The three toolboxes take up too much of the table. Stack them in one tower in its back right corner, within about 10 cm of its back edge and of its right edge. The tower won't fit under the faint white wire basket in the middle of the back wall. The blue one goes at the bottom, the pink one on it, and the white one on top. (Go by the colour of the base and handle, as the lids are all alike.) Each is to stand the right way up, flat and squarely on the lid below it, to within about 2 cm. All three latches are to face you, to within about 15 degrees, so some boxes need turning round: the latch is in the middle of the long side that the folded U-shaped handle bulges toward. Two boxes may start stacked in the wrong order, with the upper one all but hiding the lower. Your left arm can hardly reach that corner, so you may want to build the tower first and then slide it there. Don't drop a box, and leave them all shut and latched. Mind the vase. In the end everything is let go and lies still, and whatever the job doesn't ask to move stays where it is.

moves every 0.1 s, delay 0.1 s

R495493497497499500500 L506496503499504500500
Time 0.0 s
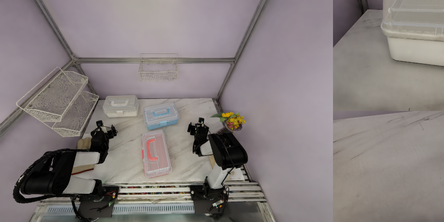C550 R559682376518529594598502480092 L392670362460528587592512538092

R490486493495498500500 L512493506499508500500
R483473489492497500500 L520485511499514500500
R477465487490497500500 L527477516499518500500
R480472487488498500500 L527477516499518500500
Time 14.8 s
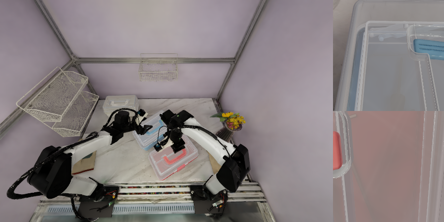C550 R507660319484598491451500587073 L471655361571545554561500421073

R500511501 L500513500
R500517501 L500520500
R501522499 L500527499
R502522499 L499533498497499502490
R501520499 L498538496496499502490
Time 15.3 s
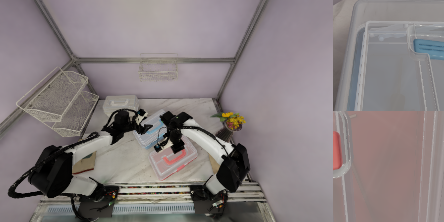C550 R507664320484598491451500587073 L471655362571543556561502421073

R500515501 L497535496496499502490
R500513500 L497530498497499502490
R501509500 L498523498497499502490
R501507499 L498518498
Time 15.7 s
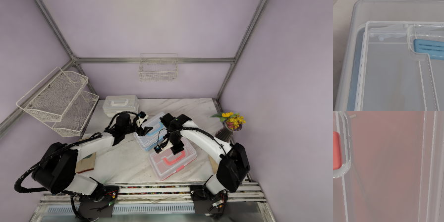C550 R507667320483598491451500587073 L471660362571544555561501421073

R502505498499500500520 L497518498497499502519
R502505498499500500520 L497520498497499502519
R502505498499500500518 L497520497497499502518
R503505498 L493533493490498505500
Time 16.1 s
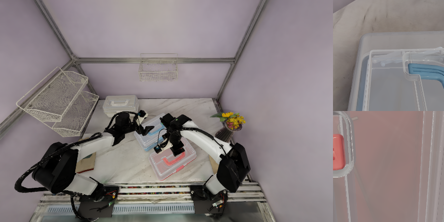C550 R506667320482598491451499587091 L473655363574536557560505420090

R504495499 L491536490486497508500
R504484499 L491532489485497508500
R511467506501505501500 L492517489486498508500
R517452513503509504500 L492502490488497507500
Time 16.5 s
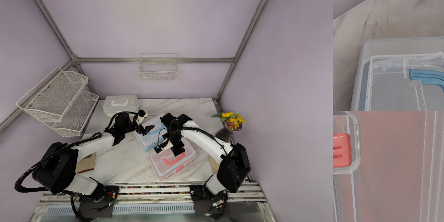C550 R507665320482598491452499588091 L473655363574536557560504420091

R527459519504514507500 L495490484490498506500
R532470519504516508500 L497485478492498505500
R524487512502512506500 L498498478491499506500
R522492515502512507500 L500509472490499507500
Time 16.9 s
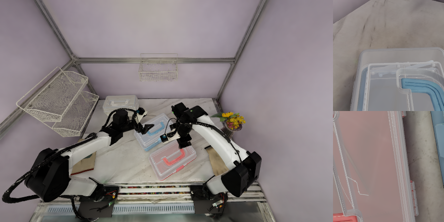C550 R515652327473596502467489594091 L473647360574536557560504420091

R523494519503513508500 L501516469489499507500
R517497516502510507500 L499518472489498507500
R518497519505512508500 L499520468490498507500
R517497522506513510500 L499524466489498508500
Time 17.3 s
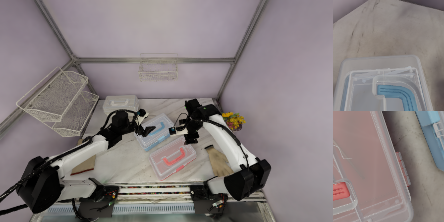C550 R523649332467594508483486597091 L476642354576536555558504418091

R519498524507516512500 L501527459489499508500
R521498528508519513500 L502524458490499508500
R516500526509520514500 L503525461490498508500
R513501527509520515500 L505527463491497508500
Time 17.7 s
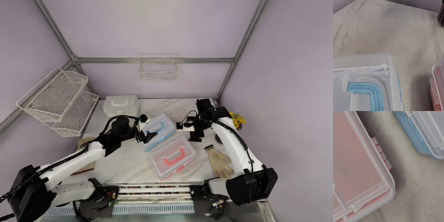C550 R530648336461590518499480598091 L480641344577536552555503416091

R512502527510521515500 L508531467491497509500
R511502529510521515500 L510533470491496509500
R511502529510522515500 L514532476492495509500
R511501530511522515500 L515533479493495509500
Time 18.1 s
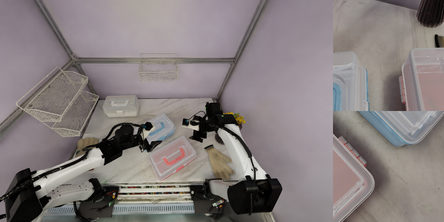C550 R536650342456583535526474593091 L488642331579537548551501414091

R512501530511523515500 L517534483494495508500
R512500530512523515500 L518537486494494509500
R513499531512523515500 L519536487495494509500
R514498531513523515500 L520534487496494508500
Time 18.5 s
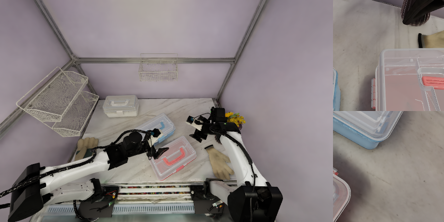C550 R540653346455574550549473583091 L497646323580539545549499413091

R515497532513524515500 L515527491497494507500
R516497531513524514500 L511522495498494507500
R517497532513524514500 L503515501499494506500
R519497532514525514500 L498512504499495506500
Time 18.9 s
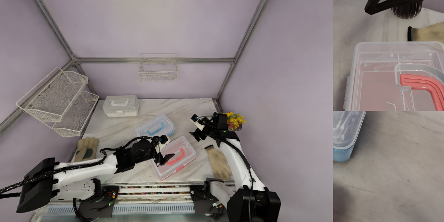C550 R544656351459565564569476568091 L504651318579541545550498413091

R520500531514526513500 L494514505499495507500
R521501530514527513500 L493515504498496507500
R522503529515528513500 L493516503498496507500
R522504529516528513500 L493516503498496508500
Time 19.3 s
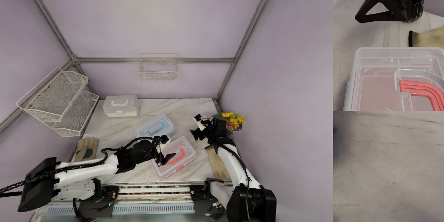C550 R548661356467556576585483550091 L505650318579540546551498414091

R521512527516528512500 L494516502498497507500
R520517526517528512500 L495515500498498507500
R518523524516527512500 L496512499498499505500
R518521523518526512500 L497508498498500504500
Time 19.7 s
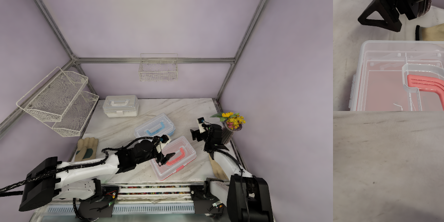C550 R552673359481550585596491527091 L504653319576543548554500416091

R517506522519523509500 L499504498
R518499522519519507500 L500501499
R519492522519515505500
R519496519517512504500
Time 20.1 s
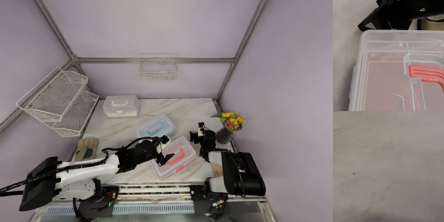C550 R555685362492545589600498510091 L503654319575546548554501416091

R516499514514510503500
R515496512513509502500
R514493511513508501500
R512490509511507500500
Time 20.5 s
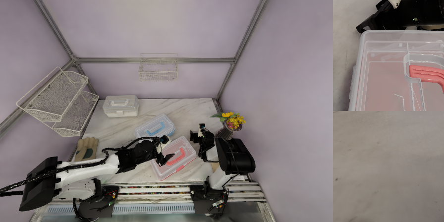C550 R557690364495541591600501505091 L503654319575546548554501416091

R511492507510506500500
R511493506508505500500
R512498505507505500500
R512499504506505500500
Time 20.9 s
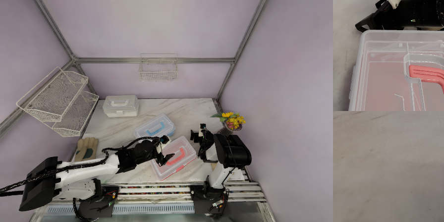C550 R559690366498537593600501502091 L503654319575546548554501416091

R510499505506504500500
R508496505506503500500
R507494505506503500500
R505491505506503500500
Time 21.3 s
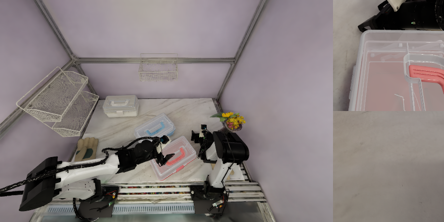C550 R561693366499537593600501500091 L503654319575546548554501416091

R504491505506503499500
R504492505506503499500
R504492505506503500500
R504493504505502500500
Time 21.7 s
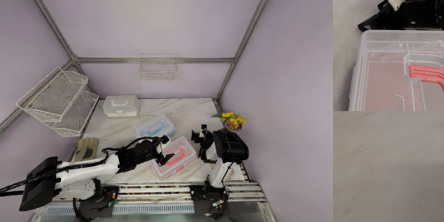C550 R561692367499536593600501500091 L503654319575546548554501416091

R504493503504502500500
R503493503503502499500
R502496502
R501499501
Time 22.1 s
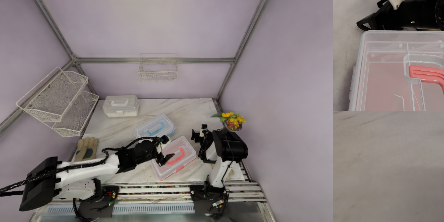C550 R562691367501532595600501499091 L503654319575546548554501416091

hold
hold
hold
hold
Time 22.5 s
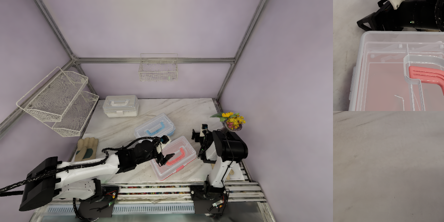C550 R563690368502532595600501498091 L503654319575546548554501416091

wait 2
L498507502
L496514504500499500500
L496521503
L494528500
L494528500
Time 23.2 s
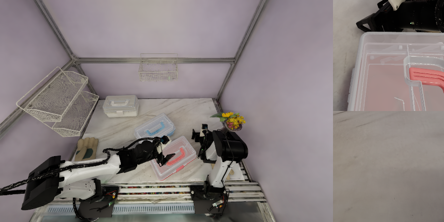C550 R563690368502532595600501498091 L504656319575545548554500416091

L495524501
L496517501
L496514501
L495510501
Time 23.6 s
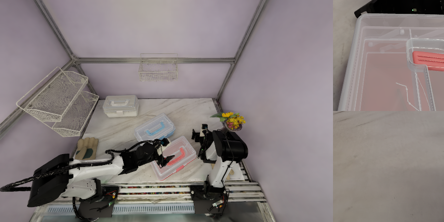C550 R563690368502532595600501498091 L504662319575546548554500416091

L494509500
L494509500500499501460
L493510500500499502460
L493511500499499502460
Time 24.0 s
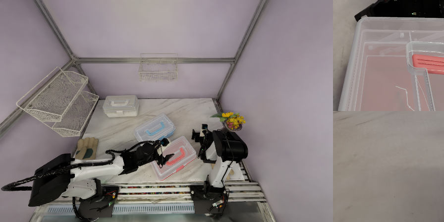C550 R563691368502533595600501498091 L504662319576544548554500416073

L493511499499500502460
L493511499499500503460
L494510500499500503460
L494504500498499504490
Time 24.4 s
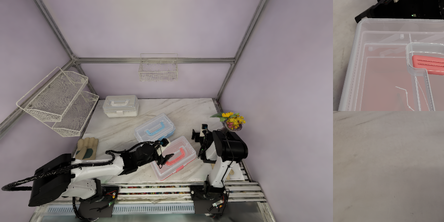C550 R563691368502533595600501498091 L504662319576542549554500416073

L494497500498499504490
L494478500498499504490
L495458499498500504490
L497439499
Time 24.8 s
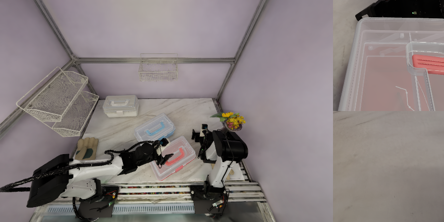C550 R563691368502533595600501498091 L503661319575545548554500416073

L500424500
L504410501503500495490
L507416502505500490490
L510424503507500486490
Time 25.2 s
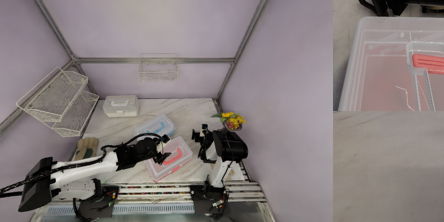C550 R563691368502533595600501498091 L500654319567559545554503416073

L510415503508500484490
L512421504508500484490
L514420505509500481490
L516425505510500479490
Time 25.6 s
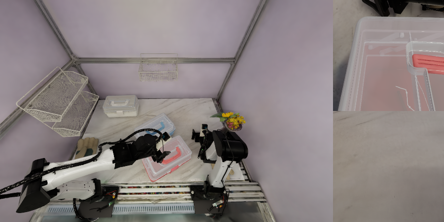C550 R563691368502533595600501498091 L499649318565562544554503416073

L514414504509501480490
L514415504509501480490
L515415505510500479490
L515424505510500479490
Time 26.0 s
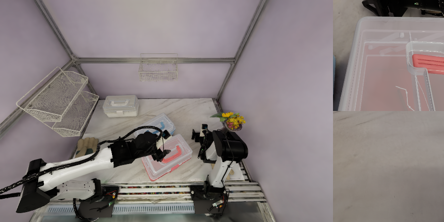C550 R563691368502533595600501498091 L499645318565562544554503416073

L513414503509500481490
L513414503509500481490
L514415504510500479490
L514427504510500479490
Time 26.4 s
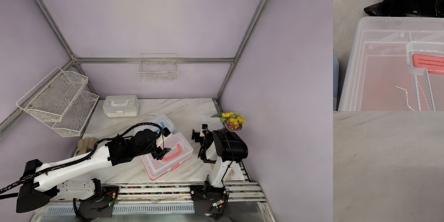C550 R563691368502533595600501498091 L500640319565562544554503416073

L512424502509501481490
L512424502509501481490
L513424502509501481490
L514430503510500480490
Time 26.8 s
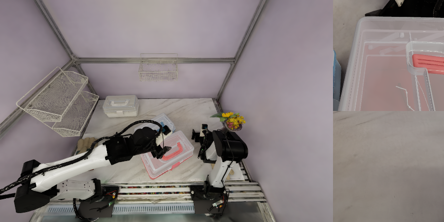C550 R563691368502533595600501498091 L500636319565562544554503416073

L512422503509500481490
L512425502509500482490
L513425502509501481490
L514423502509501480490
